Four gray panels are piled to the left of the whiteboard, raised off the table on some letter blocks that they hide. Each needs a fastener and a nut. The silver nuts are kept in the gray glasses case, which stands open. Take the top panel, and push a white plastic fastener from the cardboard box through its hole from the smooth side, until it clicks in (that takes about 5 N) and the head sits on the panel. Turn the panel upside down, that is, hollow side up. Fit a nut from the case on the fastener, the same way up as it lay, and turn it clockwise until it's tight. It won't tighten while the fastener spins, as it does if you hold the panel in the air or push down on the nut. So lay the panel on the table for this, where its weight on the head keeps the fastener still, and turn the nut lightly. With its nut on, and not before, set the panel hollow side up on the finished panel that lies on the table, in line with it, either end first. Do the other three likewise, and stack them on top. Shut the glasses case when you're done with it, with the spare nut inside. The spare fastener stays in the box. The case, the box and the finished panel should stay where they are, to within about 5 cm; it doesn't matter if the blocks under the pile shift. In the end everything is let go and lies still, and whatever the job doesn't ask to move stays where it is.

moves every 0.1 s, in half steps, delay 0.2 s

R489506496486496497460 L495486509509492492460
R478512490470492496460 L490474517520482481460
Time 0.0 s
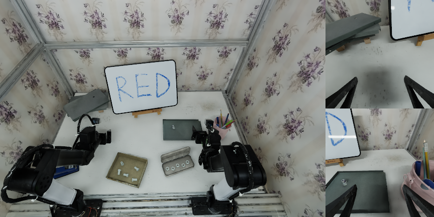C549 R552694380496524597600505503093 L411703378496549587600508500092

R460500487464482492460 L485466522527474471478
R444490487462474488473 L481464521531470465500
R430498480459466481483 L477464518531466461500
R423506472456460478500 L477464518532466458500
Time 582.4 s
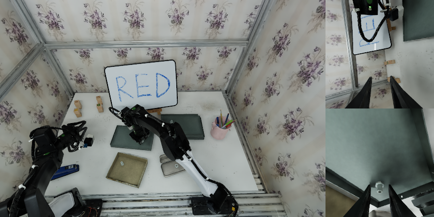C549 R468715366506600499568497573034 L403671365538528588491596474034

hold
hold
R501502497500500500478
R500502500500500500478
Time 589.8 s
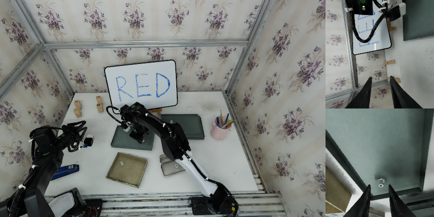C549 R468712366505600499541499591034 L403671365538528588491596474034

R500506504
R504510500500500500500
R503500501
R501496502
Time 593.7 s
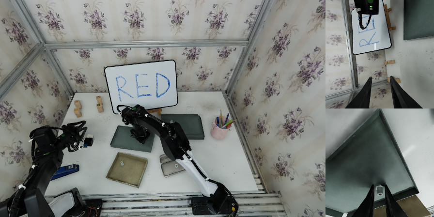C549 R468716366505600495573493432019 L403671365538528588491596474034

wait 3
R500496500500500500516
R500492500500500500516
R500456500500500500512
R495420504
R498426505
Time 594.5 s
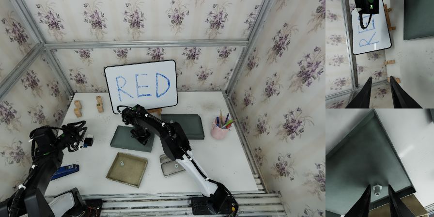C549 R469715365506600494573491432033 L403671365538528588491596474034

R510454493
R524492481492458491500
R521504482492416491500
R515502489491382495500
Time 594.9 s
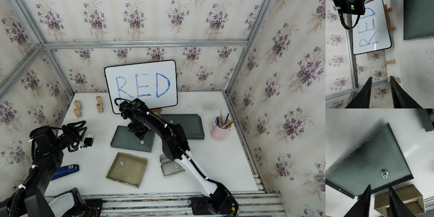C549 R465705368501600498574498433033 L403671365538528588491596474034

R512496493493366499500
R510496493494356501500
R509496496494352501500
R492494497501376506500
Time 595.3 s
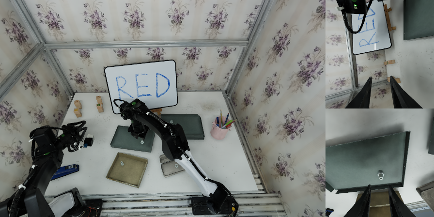C549 R467706366503600496597496477033 L403671365538528588491596474034

R475488498506404513500
R466484497508424518500
R459468496512434523500
R454450494515438526500
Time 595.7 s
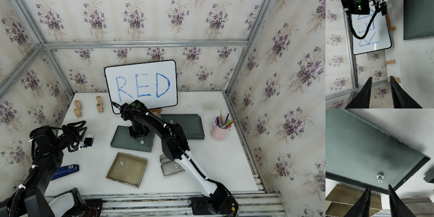C549 R467709365504600495595498532033 L403671365538528588491596474034

R449436493517440530500
R449434493520442531500
R453440492519442529500
R456446488518442527500
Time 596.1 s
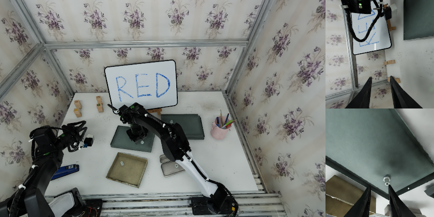C549 R463709363498600497582504557033 L403671365538528588491596474034

R454446489518442527500
R455446487520442526500
R457444486521442528500
R457440486523444527500
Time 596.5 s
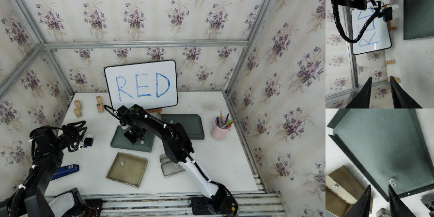C549 R459707361490599499564507576033 L403671365538528588491596474034

R455438487523444529500
R453438487525444528500
R453442487525444528500
R463456490521456524500
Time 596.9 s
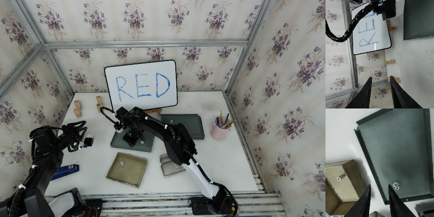C549 R456706358482598501543507590033 L403671365538528588491596474034

R473468492515466520500
R480474493512476517500
R482474494510482513500
R483470496510486513500
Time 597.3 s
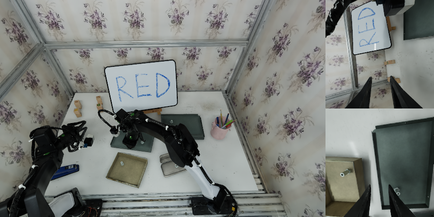C549 R454706355477597502525504597033 L403671365538528588491596474034

R481466497510488513500
R482468494510488513500
R484466494508488514500
R483462496508490514500
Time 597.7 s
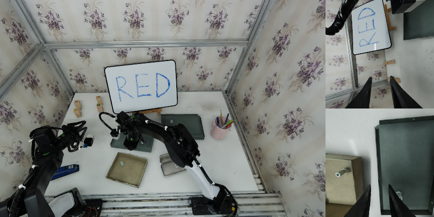C549 R454709354477597502520503598033 L403671365538528588491596474034

R482456499508492514500
R481452502508494514500
R483452501507494512500
R482454499507494512500
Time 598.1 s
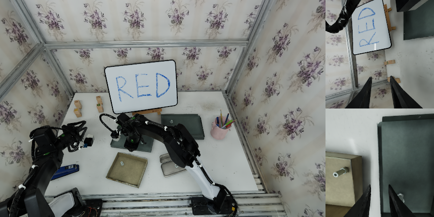C549 R455711354476597502518503598033 L403671365538528588491596474034

R483454501507494512500
R485458500507496510500
R487472501504498509500
R492488501
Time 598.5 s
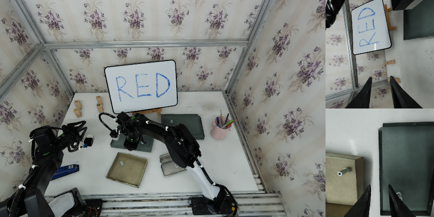C549 R454707354474596503516501599033 L403671365538528588491596474034

R496500502
R500504500
R500504500
R500504500
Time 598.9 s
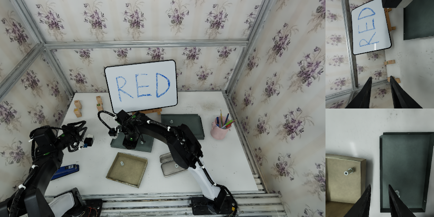C549 R452704354470595504515500599033 L403671365538528588491596474034

R500504500
R502504499
R502504499
R502504499
R502504499
R502504499
R502504499
R502504499
R502504499
R502504499
R502504499
R502504499
R491522508501498502500
R483536516500498504500
R481538517
R487552514
R492554512
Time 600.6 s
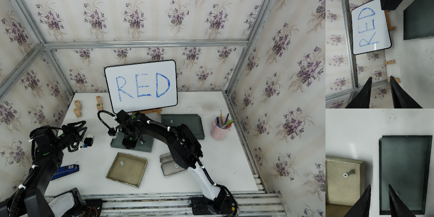C549 R451705355468595505515500599033 L403671365538528588491596474034

R494550511
R498542510
R501542506
R504540505
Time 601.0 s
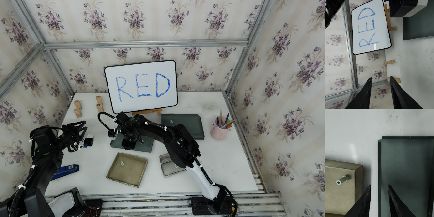C549 R449709356468594505515500599033 L403671365538528588491596474034

R508542503
R510542502496500495500
R508540503496500495500
R506534504
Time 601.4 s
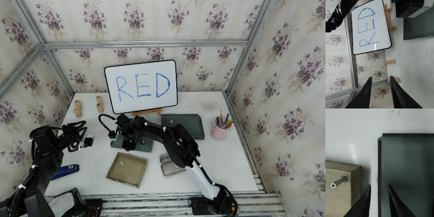C549 R449712355468595504514500599033 L403671365538528588491596474034

R506532504
R506530504
R506528504
R506528504
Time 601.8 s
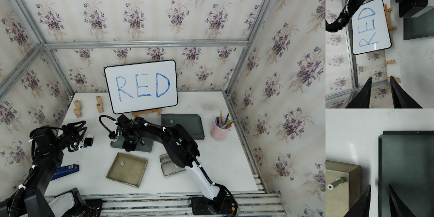C549 R449714355468595504514500599033 L403671365538528588491596474034

R506522504
R506512504
R503508503
R503508503
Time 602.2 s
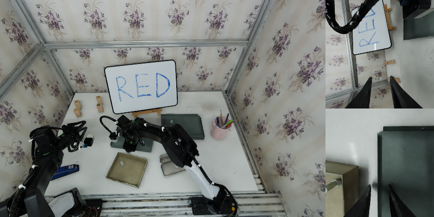C549 R450716355468595503514502599033 L403671365538528588491596474034

R503508503
R503510503
R503510503
R503510503
R503512503
R503512503501500497467
R503512503501500497467
R504510494498500496487
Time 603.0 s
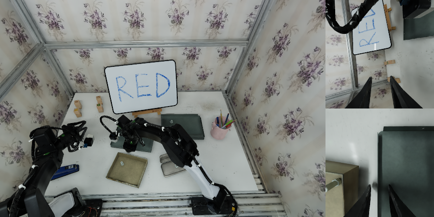C549 R450716356468595503514502599023 L403671365538528588491596474034

R506506498
R506504498
R506506498
R506506498
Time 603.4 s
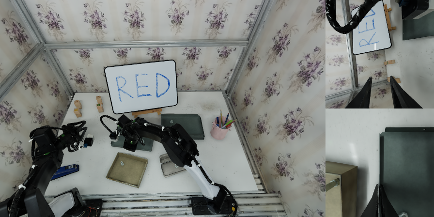C549 R450716356468595503514502599002 L403671365538528588491596474034

R506506498
R505504496
R506504498
R506506498
R506504498
R505506496
R505506496
R513480490497500493499
R522456484493500488499
R522430484493500488499
R518408486493500490499
R514394487498500494499
R506382493
R499382498
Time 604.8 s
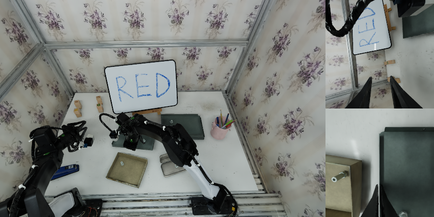C549 R452711354474597499514505599002 L403671365538528588491596474034

R497384499507500506499
R498392501505500507499
R504404498
R528414510502496506499
